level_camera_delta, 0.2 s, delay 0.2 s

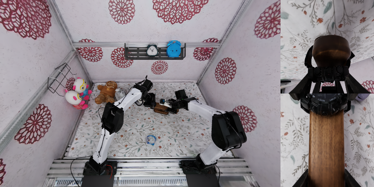R 214 722 452, -42 83 36, 26 -27 93, 51. L 105 692 471, 54 84 8, 25 -25 93, 53. Camera 799, 0 77 64, 100 0 0

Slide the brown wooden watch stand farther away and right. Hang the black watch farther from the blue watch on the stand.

R500500500500500500487 L519503499503499501487
